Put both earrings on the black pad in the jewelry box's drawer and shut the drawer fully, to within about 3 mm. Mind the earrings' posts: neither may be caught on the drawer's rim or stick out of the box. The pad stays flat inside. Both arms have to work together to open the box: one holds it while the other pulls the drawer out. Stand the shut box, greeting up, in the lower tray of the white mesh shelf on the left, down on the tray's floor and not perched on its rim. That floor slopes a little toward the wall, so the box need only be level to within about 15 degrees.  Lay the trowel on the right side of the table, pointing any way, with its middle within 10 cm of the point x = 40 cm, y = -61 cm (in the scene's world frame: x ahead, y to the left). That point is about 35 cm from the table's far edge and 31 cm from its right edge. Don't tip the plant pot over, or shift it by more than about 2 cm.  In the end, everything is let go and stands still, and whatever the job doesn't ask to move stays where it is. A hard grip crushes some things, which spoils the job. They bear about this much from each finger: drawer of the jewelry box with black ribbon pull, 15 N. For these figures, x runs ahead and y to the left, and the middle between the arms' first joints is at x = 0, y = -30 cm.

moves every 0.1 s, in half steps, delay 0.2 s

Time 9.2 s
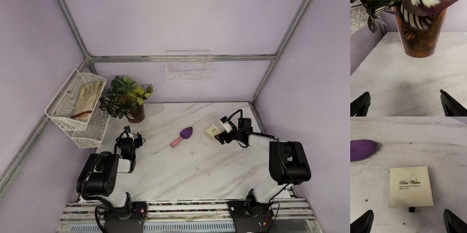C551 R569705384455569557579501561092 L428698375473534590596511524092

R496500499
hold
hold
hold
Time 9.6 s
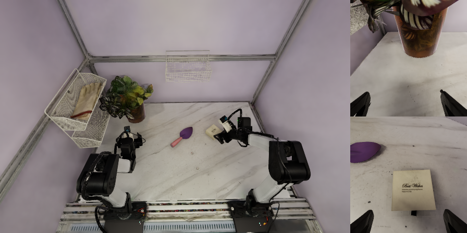C551 R567704384453568556578502563092 L428698375473534590596511524092

hold
R495516518501498498500
R488530531
R487538540503496500500
R489530536
R495510531507500500500
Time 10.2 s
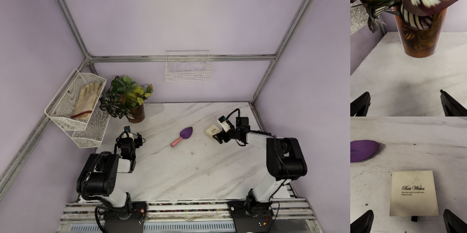C551 R566708386453570554577503564092 L428698375473534590596511524092

R497506522507500500500
R498512513
R499514512
R498514510
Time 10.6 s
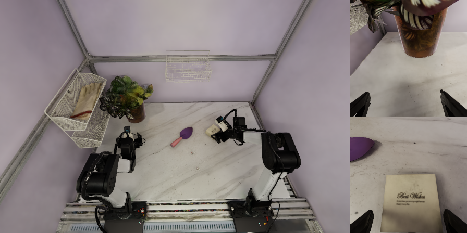C551 R565712389452570553576503565092 L428698375473534590596511524092

R499514509
R499516509
R500518507
R500514503
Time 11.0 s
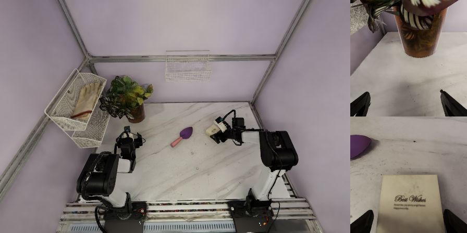C551 R564715390452569554576502565092 L428698375473534590596511524092

R502508501
hold
R503504500
R502506497
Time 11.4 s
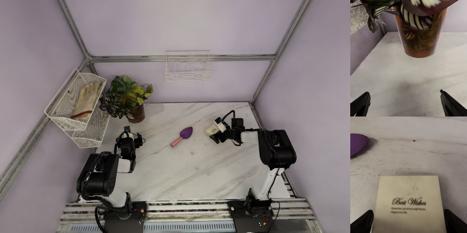C551 R564716391452569554576502565092 L428698375473534590596511524092

R502506497
R502506497
R503506495
R502506497
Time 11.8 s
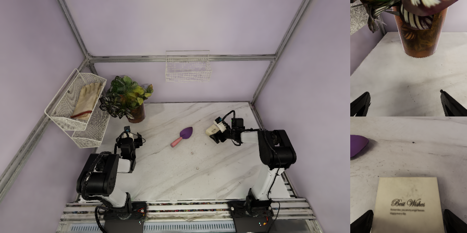C551 R564716392452568555576501565092 L428698375473534590596511524092

R502504497
hold
hold
hold
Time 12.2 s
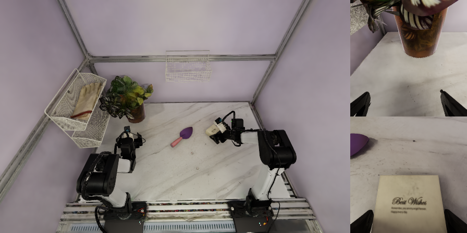C551 R564717391452568555576501565092 L428698375473534590596511524092

hold
R502500501500500500480 L516496487487504491500
R502500501500500500480 L531494473477508481500
R502500501500500500490 L546486466468512473500
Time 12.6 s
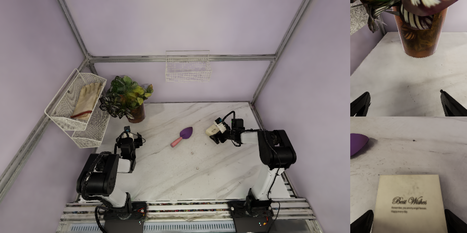C551 R564717391452568555576502565087 L428699375473535590596511524092

R502500501500500500495 L554488465461514468500
R500470497500500500495 L553510459453514470500
R496440495500500500495 L552528451447512470500
R496426495500500500505 L543534452454510475500
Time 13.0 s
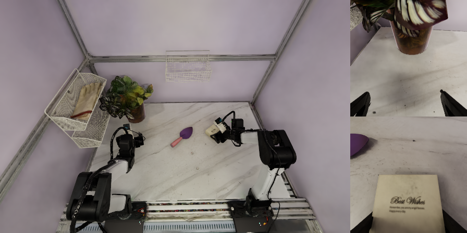C551 R564717391452568555576502565078 L433692372482545587598503519092

R471424482 L540524453456508476500
R448430473507502500500 L541510455458506476500
R441446469507502500500 L538498463467506477500
R441466456 L541492463467504477500
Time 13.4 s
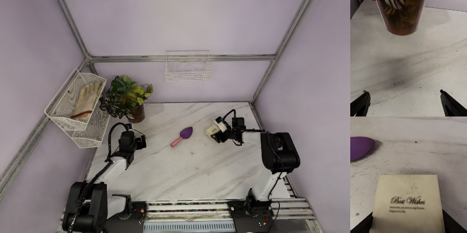C551 R562712388452570554576503565078 L439696366492565576599495514092

R445474459504508501500 L540496457464502478500
R449472464506508502500 L539494462468502480500
R444464468510508502500 L539492462465500480500
R443458473513510502500 L539498459462500481500
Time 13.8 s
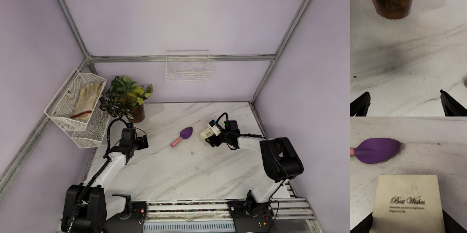C551 R552711379453572551575504566078 L445694362501576566598487513092

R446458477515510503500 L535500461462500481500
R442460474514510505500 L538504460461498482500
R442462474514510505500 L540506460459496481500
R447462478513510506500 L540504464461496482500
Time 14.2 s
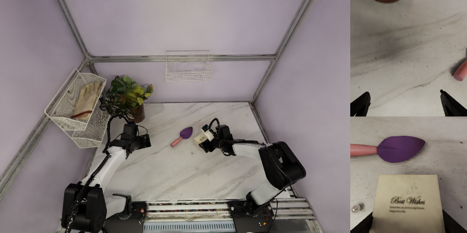C551 R541711370454573551576503565078 L450692358508584554597481516092

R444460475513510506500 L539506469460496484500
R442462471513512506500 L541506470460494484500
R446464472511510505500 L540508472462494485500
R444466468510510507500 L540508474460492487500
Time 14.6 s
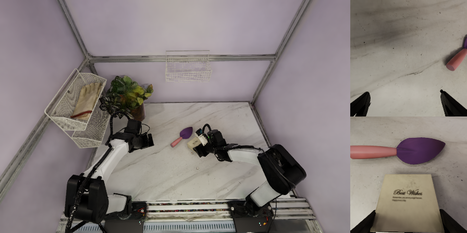C551 R532710363455572552576501565078 L455693355514591539595476520092

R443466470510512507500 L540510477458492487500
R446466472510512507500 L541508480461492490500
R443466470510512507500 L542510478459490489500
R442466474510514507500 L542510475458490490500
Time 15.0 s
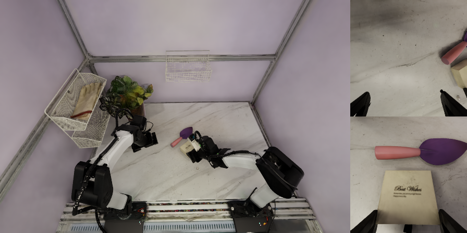C551 R521710355455572552576501565078 L461694355519595524593475527092

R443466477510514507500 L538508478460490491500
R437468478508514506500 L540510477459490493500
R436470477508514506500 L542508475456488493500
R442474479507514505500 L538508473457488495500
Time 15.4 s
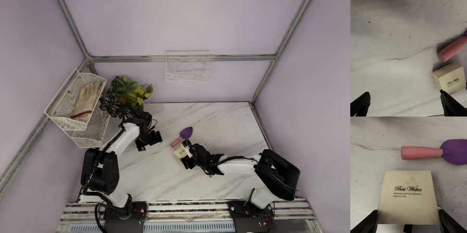C551 R512709346455571554577500564078 L468696355523597509591475534092

R443482477507514505500 L540510472455486495500
R448488480507514505500 L537508468453486497500
R453490484507512505500 L535506471455488498500
R469498495507512505500 L536506469454486499500
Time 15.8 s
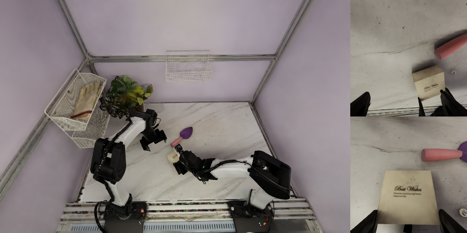C551 R502710339456571555578500563078 L474698355526596495588479543092

R481504509507510505500 L535504468453486501500
R489512512507508505500 L533504467454486502500
R493510510505506503500 L521502466462490502500
R498514506 L516500463464490502500
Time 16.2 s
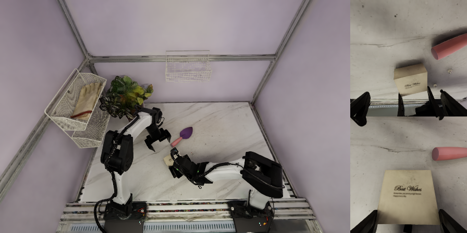C551 R497711337456570557579500561078 L480700356528594481585485550092

R502518504 L514496466467492501500
R503522502 L516498470467492501500
R506526502 L519500469466492503500
R508530499 L517500468466492503500
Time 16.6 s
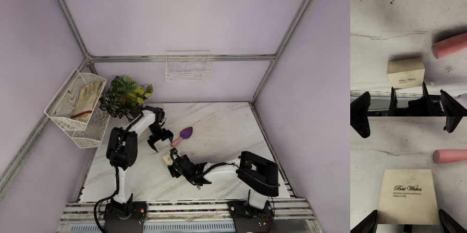C551 R496712338455567559580501560078 L483701355530592473583489554092

R510532497497502493500 L517500468466492503500
R511530495497500493500 L510496468472494502500
R513528495496500492500 L505494469476496503500
R515526493494500491500 L500494468479498505500
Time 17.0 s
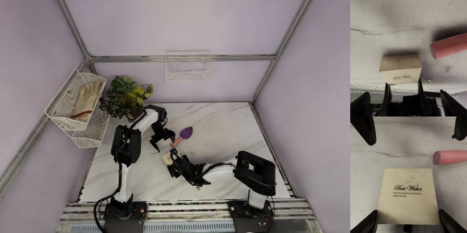C551 R495713339455565561581501559078 L486702355531589466582493557092

R515526493494500491500 L501494471482498505500
R515526493494500491500 L500496473482498505500
R515526493494500491500 L500496473482498505500
R515526493494500491500 L498496474485498504500
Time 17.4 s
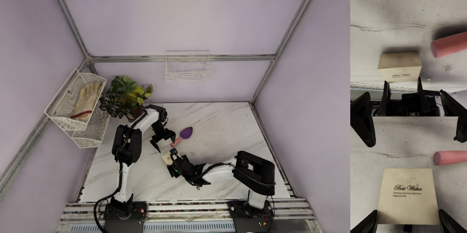C551 R495713339455565561581501559078 L486702355531588464581495558092

R515526493494500491500 L498496479489498502500
R515526493494500491500 L498496486492500501500
R515526493494500491500 L497498493
R515526493495500489500
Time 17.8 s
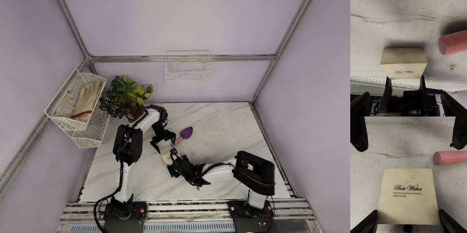C551 R495714339455565561581501559078 L486701352530586459581499559092

R515524493495500489500
R515524493495500489500
R515524493494500491500
R516524491494500491500
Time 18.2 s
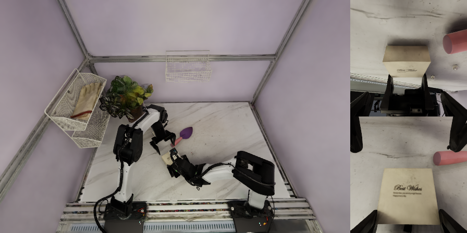C551 R495714339455565561581501559078 L486701351530585457581501559092

R515524493494500491514 L502530501
R516524491494500491514 L503560500503498500500
R511514495497500493510 L501568498
R509482487 L504562498
R508466479506500509500 L509544504
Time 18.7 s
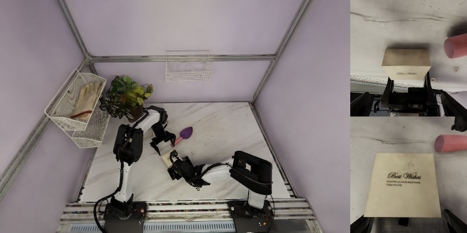C551 R498720337459571558581498559091 L486705351530585457581502559092

R516462470506500509500 L510534502
R515462471506500509500 L510530500
R511460481508502510500 L507526497
R505458489509504511500 L507524497
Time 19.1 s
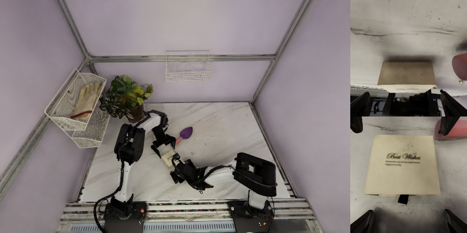C551 R502721332460572556580498560091 L487711350530586458581501559092

R497458498510504510500 L504520498
R494460501510504510500 L505522493
R495462504509504511500 L506524492
R496462502509504511500 L506526487
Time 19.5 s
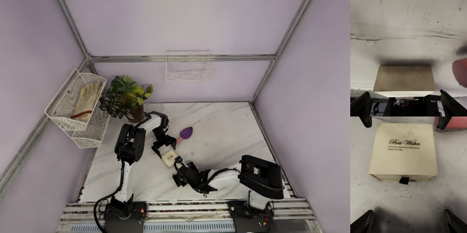C551 R505720329460573555580498560091 L487712350530586459581500559092

R497462500511504512500 L507526490
R494460501511504512500 L507526490
R492460504511504512500 L505520496
R487460508511504512500 L502516497
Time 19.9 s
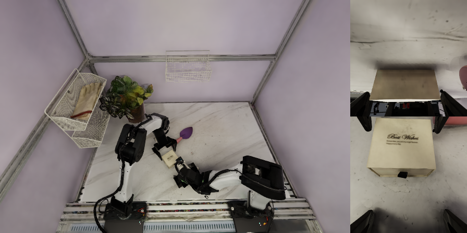C551 R506721328460573555580498560091 L488714349530586458581500559092

R486460510511504512500 L502512497
R485460511511502512500 L501510496
R485460511509502511500 L501510496
R486464510509502511500 L501510496
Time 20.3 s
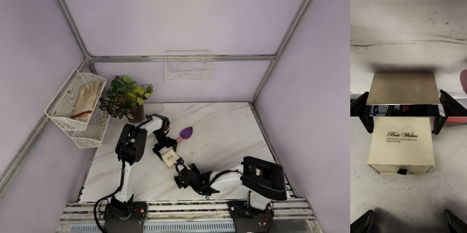C551 R507720327460573556580498560091 L489716349530586459581500559092

R488474506507502507500 L501508496
R490486503504500505500 L501504498
R493494503
R496496502
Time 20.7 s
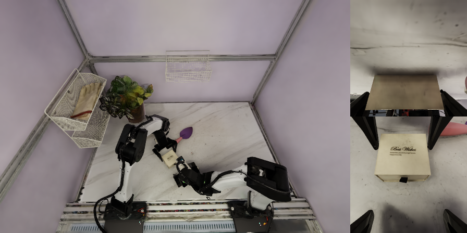C551 R505716328458569559581499559091 L489717348530586459580500559092

R496498502
hold
hold
R499498502500500500460 L500500500500500500480
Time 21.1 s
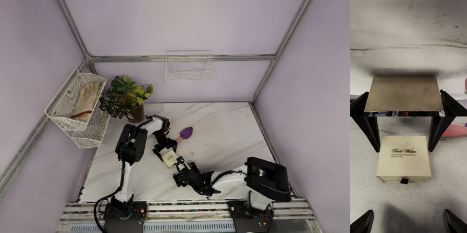C551 R505716328458568559581499559091 L489717348530586459580500560092

R499500502500500500460 L500500500500500500480
R491500509500500500460 L500500500500500500490
R485500514500500500471 L500500500500500500495
R479500519500498500481 L500500500500500500495
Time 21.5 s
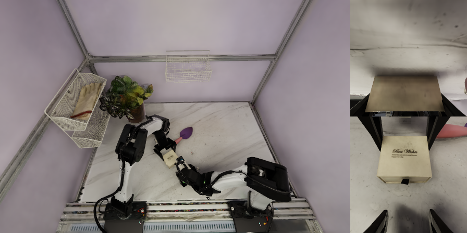C551 R505716328458568559581499559047 L489717348530586459580500560078

R478508521500498497495 L500500500500500500495
R482518522 L500500500500500500505
R483522517496498495500
R484522516496496495500
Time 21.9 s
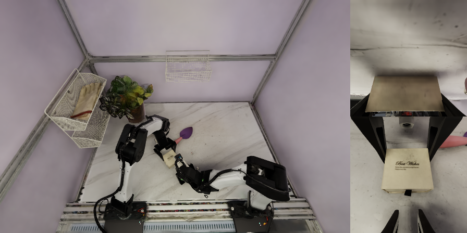C551 R502713331456566561581500558024 L489717348530586459580500560078

R484520513496496495500
R485520511496496495500
R485520511496496495500
R488522511496498495500
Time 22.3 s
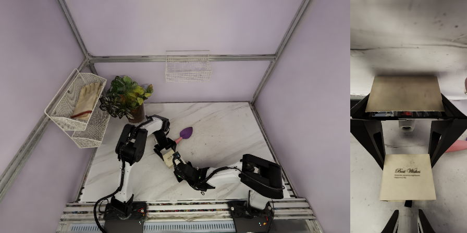C551 R499714334457566561581500558024 L489717348530586459580500560078

R489524512496498495500
R493524507495498494500
R496522502496496495500
R497522500495496497500
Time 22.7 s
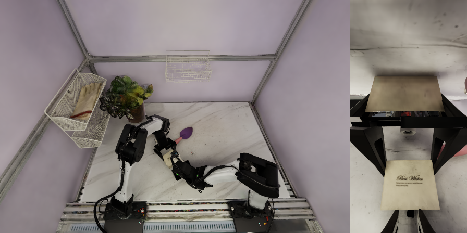C551 R497714336457566561581500558024 L489717348530586459580500560078

R497520500495498497500
R499522502495498497500
R499522502495498497500
R497520500495498497500
R497520500495498497500
R497520500495498497500
R500522503495498497500
R505524503495498497500
R505524503495498497500
R505524503495498497500
R505522503
R505522503
R507522505
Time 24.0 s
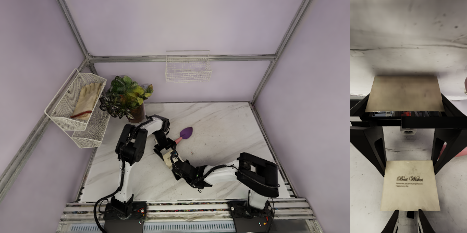C551 R497714336456566561581500559024 L489717348530586459580500560078

R507522505
R507522505
R507522505
R507522505
R505522503
R505522503
R505522503
R505522503
R505522503
R505522503
R505522503
R505522503
R505522503
R505524503
R505524503
R505524503
R505524503
R505522503
R505522503
R505524503
R505524503
R505524503
R505522503
R505524503
R505524503
R505524503
R505524503
R505524503
R505524503
R505524503
R505524503
R505524503
R505524503
R508524499
R512526494
R514526490
R514528490
R513528492495498497500
R512528494495498494500
R510528497495498494500
R508528499495498494500
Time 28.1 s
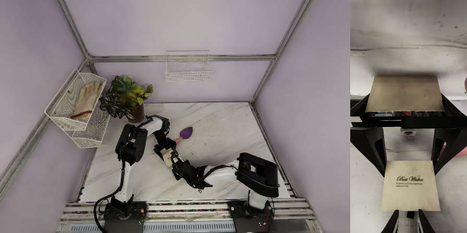C551 R497714336456566561581500559024 L489717348530586459580500560078

R507526500495498494500
R507526500495498494500
R507526500495498494500
R507526500495498494500
R507526500495498494500
R507526500495498494500
R507526500495498494500
R507526500495498494500
R507526500495498494500
R513514492495498494500
R520502485495498494500
R526496477495498494500
R532492469495498494500
R528496473496500495500
R521508481496500495500
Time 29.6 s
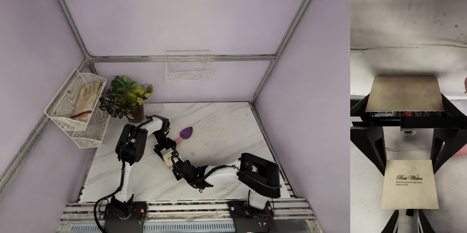C551 R498713335456566560581500559024 L489717348531586459580500560078

R516518484496500495500 L497502500
R514526490496502495500
R511530495496500495500 L497502500
R507532497496500495500
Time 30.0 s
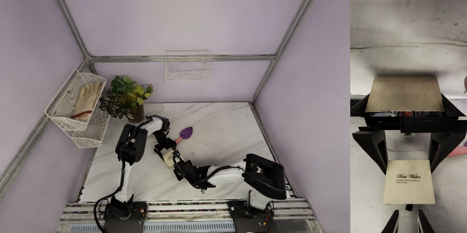C551 R499711334456566560581500559024 L489717348531586459580500560078

R504536501496500495500
R502536501496500495500
R499532502
R499524502
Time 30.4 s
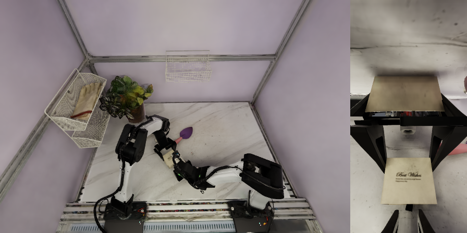C551 R499712334456567560581500559024 L489717348531586459580500560078

R499518502
R499512502
R500512500
R501514498
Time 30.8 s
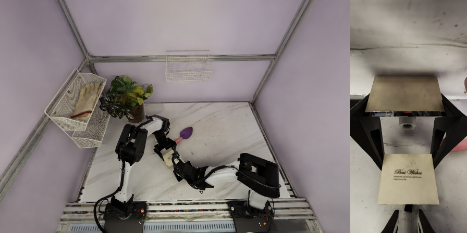C551 R499715335457567560581499559024 L489717348531586459580500560078

R501514498
R501512498
R501506498
hold
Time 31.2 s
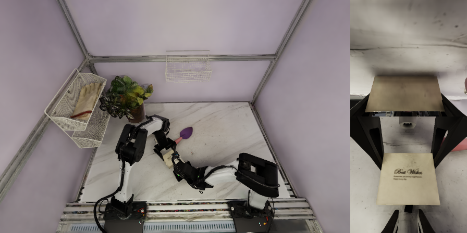C551 R499716335457568559581500559024 L489717348531586459580500560078

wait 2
R498502506
R495502511
R494502513
R491498509
R493496503
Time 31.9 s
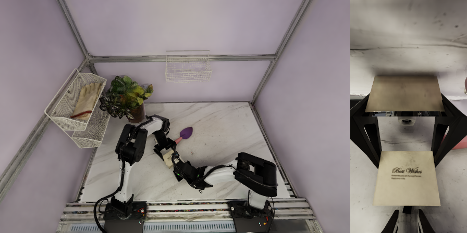C551 R499717335457569559581500559024 L489717348531586459580500560078

R494496501
hold
R497498500
hold
hold
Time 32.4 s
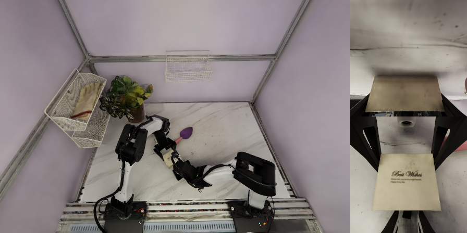C551 R498717336457568559581500559024 L489717348531586459580500560078

hold
R500500500500500500485
R500500500500500500485
R500500500500500500493
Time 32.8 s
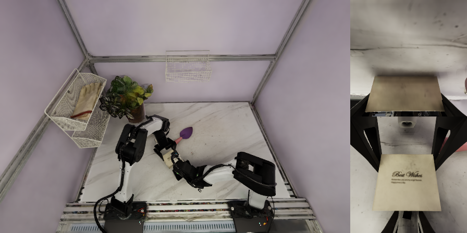C551 R498717336457568559581499559020 L489717348531586459580500560078

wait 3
R507500490
R515502479
R522502469
R532504461
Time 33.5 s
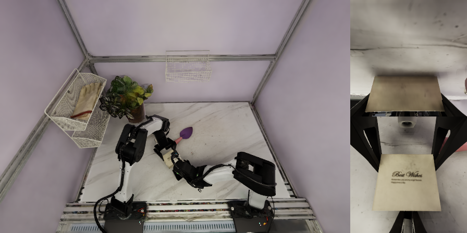C551 R498717336457568559581500559010 L489717348531586459580500560078

R537504455
R538506453 L498500506
R537508458496502495500 L495502514
R531510466495502494500 L491502520506498502500
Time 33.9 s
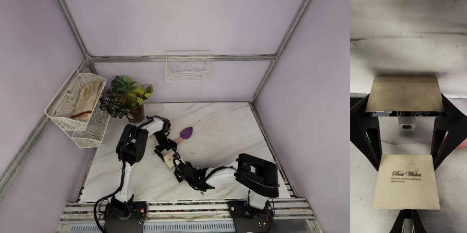C551 R500716333456566561581500559010 L490717346531584456581501559078

R532512469495500494500 L492502521506498502500
R531510470496500495500 L496502517
R533510467496500495500 L497500515
R531508466495500497500 L500500510
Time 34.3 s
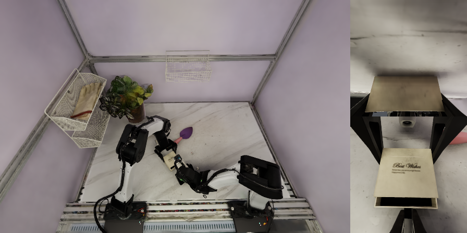C551 R502717331456566561581500559010 L490717346530585457581501559078

R529506469 L503500507
R526506474 L502500504
R519504479
R518504481
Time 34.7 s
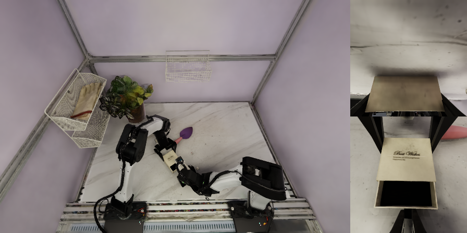C551 R504717329456567560581499559010 L489717348530586458581501559078

R518504481
R518504481
R515504486
R510504492
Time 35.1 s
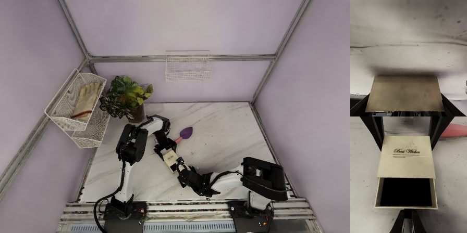C551 R505717327456567560581500559010 L489717348530586458581501559078

R505504496
R504504498
hold
hold
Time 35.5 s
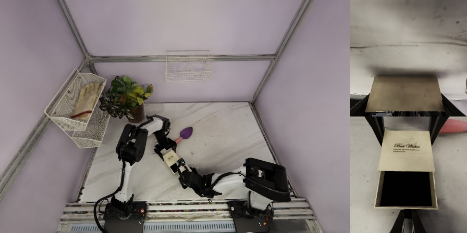C551 R506717326457568559581500559010 L489717348530586458581501559078

R503502500501500498520
R503502500501500498521
R500498503500502500511
R495492507
